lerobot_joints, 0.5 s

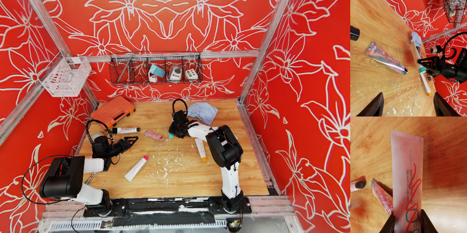R joints 32 113 74 -15 -8 53, 410 -28 69, 43 43 -80, -21 -81 -54, 33. L joints 3 86 19 43 48 -44, 326 189 115, 64 -72 -27, -19 -48 85, 67. Camera -146 -60 888, 64 1 -77, -2 -100 -3
{"right_j1.pos": 32.3, "right_j2.pos": 112.9, "right_j3.pos": 74.4, "right_j4.pos": -15.1, "right_j5.pos": -8.5, "right_j6.pos": 53.2, "right_grip.pos": 35, "left_j1.pos": 2.6, "left_j2.pos": 85.6, "left_j3.pos": 18.6, "left_j4.pos": 43.2, "left_j5.pos": 48.1, "left_j6.pos": -43.6, "left_grip.pos": 71}

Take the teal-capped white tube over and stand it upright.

{"right_j1.pos": 29.7, "right_j2.pos": 106.4, "right_j3.pos": 60.3, "right_j4.pos": 11.5, "right_j5.pos": -33.7, "right_j6.pos": 54.0, "right_grip.pos": 0, "left_j1.pos": 1.8, "left_j2.pos": 91.2, "left_j3.pos": 21.3, "left_j4.pos": 54.8, "left_j5.pos": 58.8, "left_j6.pos": -56.8, "left_grip.pos": 70}
